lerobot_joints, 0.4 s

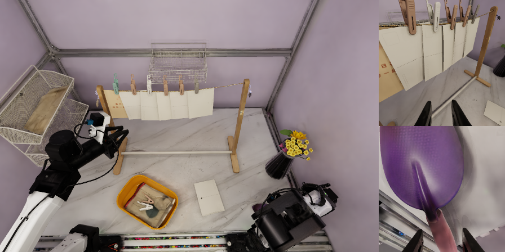R joints -68 75 35 -49 -2 -117, 76 -467 33, 0 -1 -100, 77 -63 1, 47. L joints -10 51 52 -12 28 4, 296 167 358, 76 -63 -18, -64 -77 1, 23. Camera -119 -52 888, 63 -2 -77, -2 -100 1
{"right_j1.pos": -68.1, "right_j2.pos": 74.5, "right_j3.pos": 34.9, "right_j4.pos": -49.3, "right_j5.pos": -2.4, "right_j6.pos": -116.9, "right_grip.pos": 51, "left_j1.pos": -10.5, "left_j2.pos": 50.6, "left_j3.pos": 52.2, "left_j4.pos": -12.1, "left_j5.pos": 28.0, "left_j6.pos": 4.3, "left_grip.pos": 25}

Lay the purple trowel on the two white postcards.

{"right_j1.pos": -67.8, "right_j2.pos": 75.8, "right_j3.pos": 32.7, "right_j4.pos": -46.3, "right_j5.pos": -2.3, "right_j6.pos": -116.5, "right_grip.pos": 36, "left_j1.pos": -10.5, "left_j2.pos": 50.6, "left_j3.pos": 52.2, "left_j4.pos": -12.1, "left_j5.pos": 28.0, "left_j6.pos": 4.3, "left_grip.pos": 26}
